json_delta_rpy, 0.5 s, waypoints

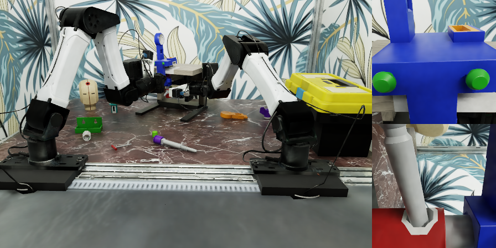R 546 39 100, 34 94 -5, 1 5 100, 30. L 463 66 150, 92 -39 6, -39 -92 5, 26. Camera -658 -73 354, 95 4 -32, 4 -100 0

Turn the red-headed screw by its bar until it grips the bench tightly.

{"right": {"position": {"x": -1.0, "y": -0.8, "z": -4.8}, "rotation": {"roll": -0.1, "pitch": 0.5, "yaw": 0.3}, "grip": 0.31}, "left": {"position": {"x": -0.8, "y": -4.9, "z": -7.7}, "rotation": {"roll": 2.9, "pitch": 0.1, "yaw": -1.2}, "grip": 0.00}}
